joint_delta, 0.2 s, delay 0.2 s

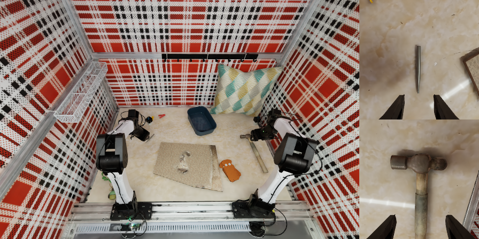R joints -21 110 85 -54 -6 -28, 384 -433 90, 22 3 -98, 12 -99 0, 61. L joints 3 110 77 -40 14 37, 419 287 69, 29 -22 -93, -58 -81 1, 35. Camera -123 75 884, 64 -1 -76, -1 -100 1

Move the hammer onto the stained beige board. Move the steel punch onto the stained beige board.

R520618604418553525489 L452619669356420467499
